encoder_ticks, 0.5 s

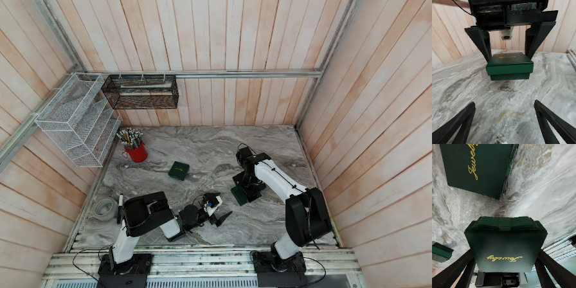R joints 21 91 67 -63 -7 82, 258 -183 97, -2 13 -99, -87 -49 -5, 84. L joints -61 122 32 81 -3 5, 223 -93 63, 51 -85 -16, -86 -50 -10, 93. Camera -116 -65 913, 63 0 -78, -1 -100 -1
2292,3089,2812,1328,1972,2979,84,1349,3436,2408,2969,2008,2102,93

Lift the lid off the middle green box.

2296,3073,2811,1333,1968,2983,81,1349,3437,2407,3006,2019,2108,93
